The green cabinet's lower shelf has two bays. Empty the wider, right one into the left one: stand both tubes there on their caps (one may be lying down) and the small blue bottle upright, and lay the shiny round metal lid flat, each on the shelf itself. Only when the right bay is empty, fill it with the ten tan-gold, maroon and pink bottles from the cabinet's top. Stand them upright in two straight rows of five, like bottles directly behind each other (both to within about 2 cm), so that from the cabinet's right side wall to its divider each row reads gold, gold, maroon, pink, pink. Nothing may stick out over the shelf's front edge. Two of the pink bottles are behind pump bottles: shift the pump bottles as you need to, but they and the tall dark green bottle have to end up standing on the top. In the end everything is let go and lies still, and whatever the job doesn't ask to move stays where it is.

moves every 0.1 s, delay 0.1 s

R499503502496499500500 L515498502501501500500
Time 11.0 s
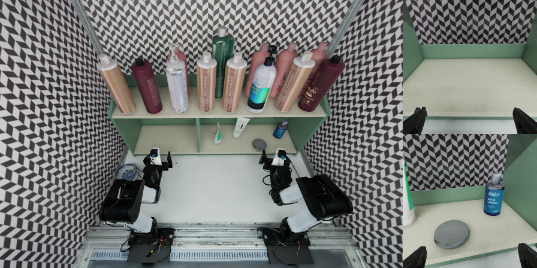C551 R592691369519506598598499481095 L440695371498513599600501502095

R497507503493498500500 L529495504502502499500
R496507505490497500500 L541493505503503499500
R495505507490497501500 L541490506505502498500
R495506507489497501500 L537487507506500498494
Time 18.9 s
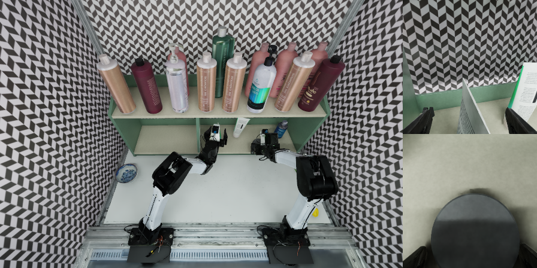C551 R585715393500574568600500500095 L520680402524494597597497475079

R502500517 L505527511494502505500
R502500517 L504528512494502505500
R502500516 L504528511494502504500
R503501514 L503528508494502504500
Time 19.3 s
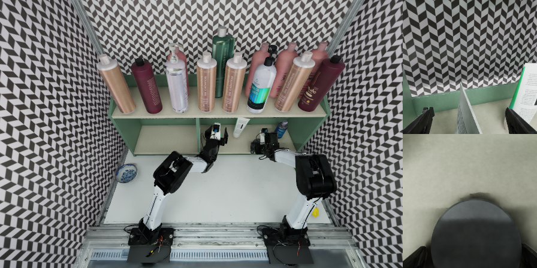C551 R585715395500573568600500500095 L521680405525494597597497475079

R503501512 L503528505494502504500
R503500512 L502527503494502504500
R503501512 L502526503495502504500
R503500512 L502525503495501504500
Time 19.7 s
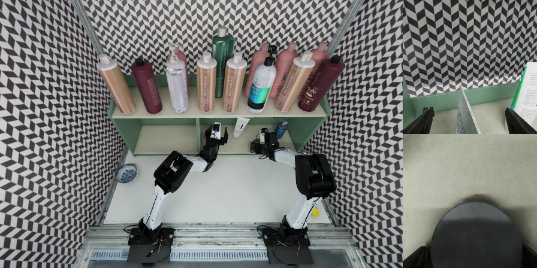C551 R585715395500573568600500500095 L521681405525495597597498475079

R502501509 L502525503495501504500
R501501505 L501523503495501503500
R501501503 L501515502497501502500
L500505501
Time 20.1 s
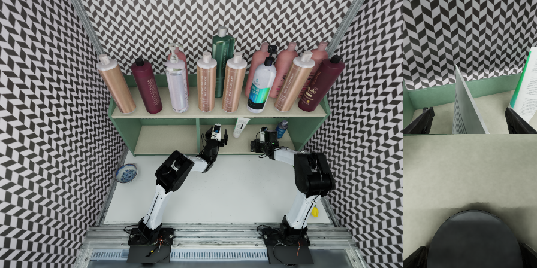C551 R585715398500572569600500500095 L522688406526500597597500474079

hold
L501497500
L500498500
L500498500
L500498500
L500498500
L500498500
L500498500
L500498500
hold
R501501499500501500460 L500498500500500500460
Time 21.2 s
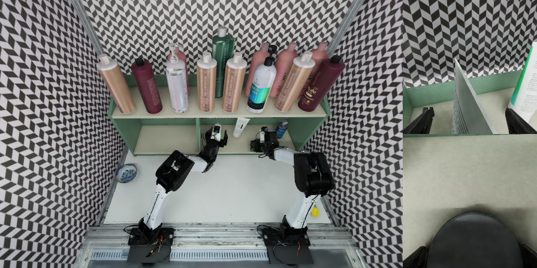C551 R585715398500572570600500500095 L522688406526501596596500474079

R501501499500501500460 L500499500500500500460
R500501499499500500460 L500499500500500500460
R500501499499500500460 L500499499500500500460
R500501499499500500460 L500499499500500500469
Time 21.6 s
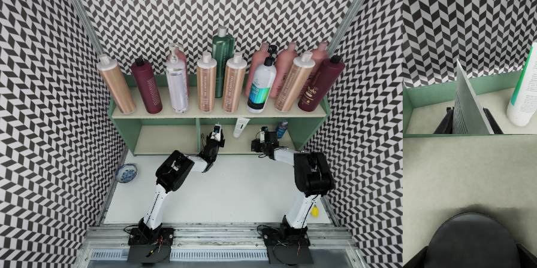C551 R585715398500572570600500500085 L522688406526500596596500474028

L500499499500500500472
L500499500500500500474
L500499500500500500474
L500499500500500500474
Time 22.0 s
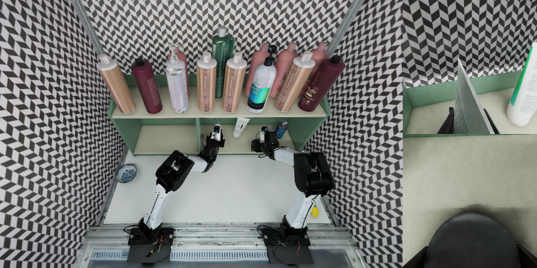C551 R585715398500572570600500500085 L522688406526501596596500474026

R500487499 L500485499
R500472499 L499471499
R500473499 L499472499
R500474500 L499473499
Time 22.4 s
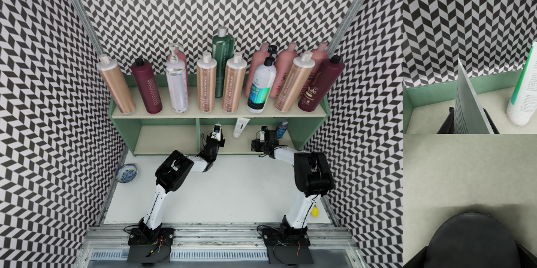C551 R586715397500575567600500500085 L522688406527503596596501473026

R499474502506500500490 L500473499503500498490
R498474504507500501490 L500473499504500497490
R498474505507500501490 L499473499504500497490
R497474505507499501490 L499473499504500497490
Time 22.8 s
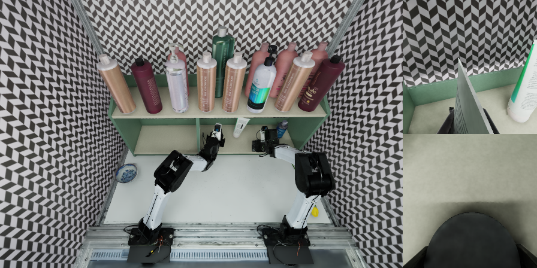C551 R586714396501576564600499499085 L522687406526505596596502473026

R497475506507499501490 L499474499505500496490
R497481507506499501490 L500477499505500496490
R497490505504499501490 L500485500504500497490
R497496505 L500492500503500498490
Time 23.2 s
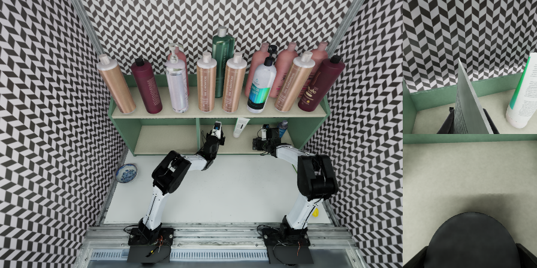C551 R586709397501574568600499499085 L522682406526503596596501473026

R497497504 L500496500
R498497504 L501498500
R498498503
R498499502
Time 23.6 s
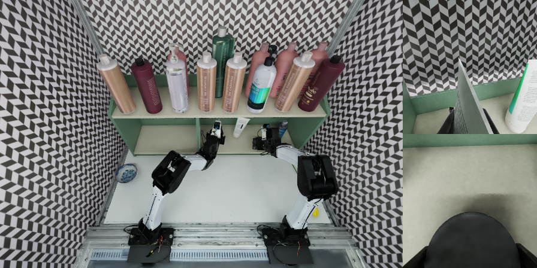C551 R586708397501573569600500499085 L522681406526501596596500474026

R498500502
R499500501 L500502500
L500503500
L500503500
L500503500
L500503500
L500503500
L500503500
R500502499 L500502500
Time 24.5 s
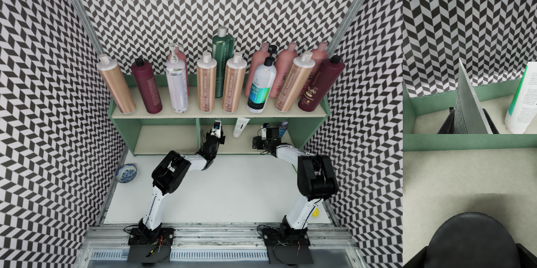C551 R586708398500572569600500499085 L522680406526500596596500474026

R500502499 L498504487
R500502499 L496505474
R500505495 L490503463500499500490
R500508490498500499490 L489493456501499498490
R496508485 L488486455503499497490
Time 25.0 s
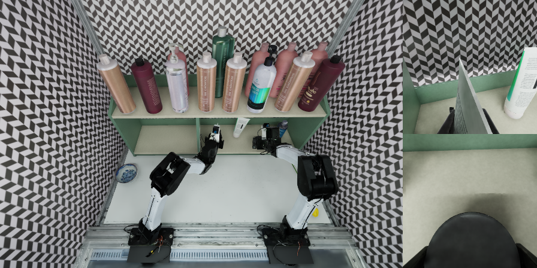C551 R586708398500572570600500499085 L519684397527503596596501473026

R493508479 L485485455504498497490
R488503479499499499490 L483490456503497497490
R485496483 L483497456501497499490
R485494487502500499490 L482500457
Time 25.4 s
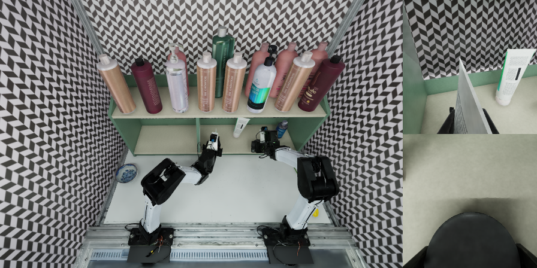C551 R582710393498574567600500502085 L516680383527500596596499473026

R485496488501500498490 L479499458
R485499490 L471499465500497500490
R484500492499501498490 L464500471500496500490
R485499494499501499490 L458501482500495500490
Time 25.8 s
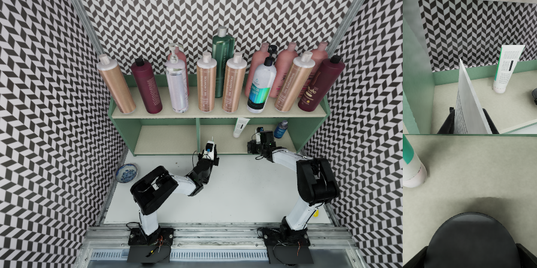C551 R575709391497573568600499505085 L509679371526499597597499474026

R486498496 L454503490499495500490
R486499498499501499490 L453504496498495501490
R485500499 L450505499498495501490
R484504498498501498490 L454507498497496502490
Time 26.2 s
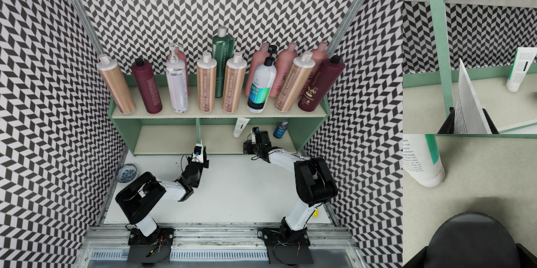C551 R570708391495572569600500507085 L496677368520498598598498480026

R484509496497501498490 L457512497496498502490
R485511496496501497490 L459514497495498502490
R486513495495501497490 L459516497494499502490
R486511496496501497490 L461517502494499502490
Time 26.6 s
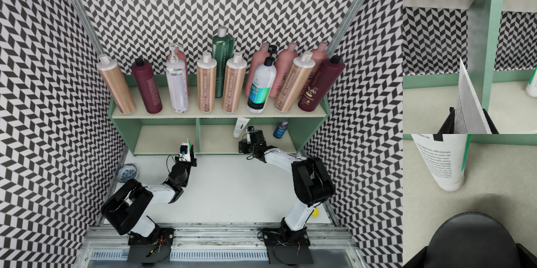C551 R562707392493572569599500510085 L478675369513497599599497487026

R486510496496501498490 L463518508494499502490
R485510496496501498490 L474520520493500502490
R485510496496501497490 L484521529493501502490
R485510495497501497490 L497520538493502501490
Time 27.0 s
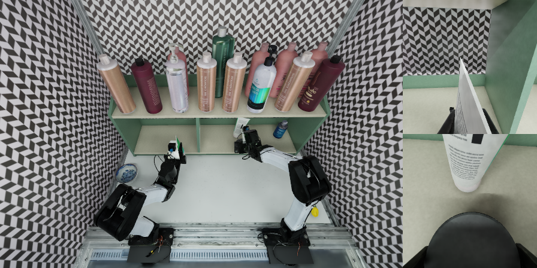C551 R556706392492572569599500512085 L466675373508497600600497492026

R485511495497501497490 L504518543494503500490
R486511496496501497490 L507517543495503500490
R486511497496501497490 L506518542494503500490
R486510497497501497490 L505519543494502501490
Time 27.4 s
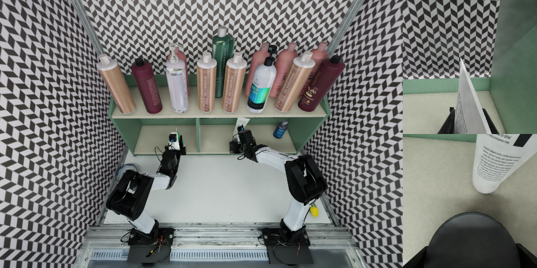C551 R548706392489572569599500515085 L467677389508499600600498492025

R486511497497501497490 L504519543494501501490
R486512498496501497490 L504519543494501500490
R487512500496501497490 L504520543494501500490
R488512503497501497490 L504520543494501500490
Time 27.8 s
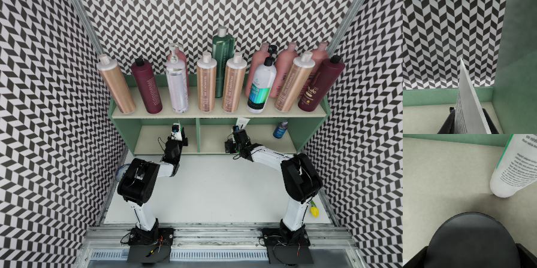C551 R541705393487572569598500517085 L468677403508499600600498492025

R489513504497501497490 L503520543495501500490
R494514502497501497490 L502521529494501501490
R497514506497502497490 L502521525494501501490
R499513509497502497490 L501520523494501500490
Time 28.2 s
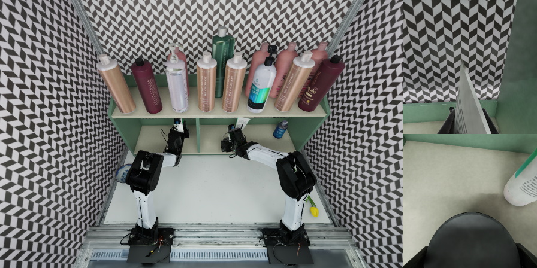C551 R537706395486571569598501519085 L469677414508498600600497492025

R499513512498502497490 L502518526495501500490
R501513509497502497490 L500520521495501500490
R504518504497502497490 L499525514495500500490
R506521502497502497490 L499529509495500500490
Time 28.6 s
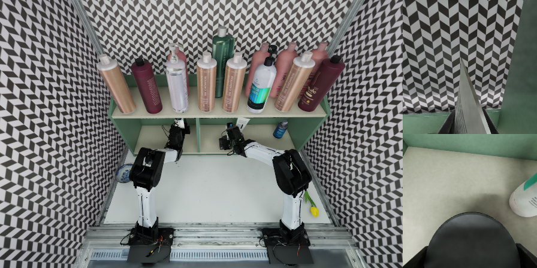C551 R535706399486571569598501519085 L470677421509497600600497491025

R506523500497502497490 L500530507495500500490
R506523501498502498490 L499527506496500500490
R506522502 L499521506
R507522502 L498517506
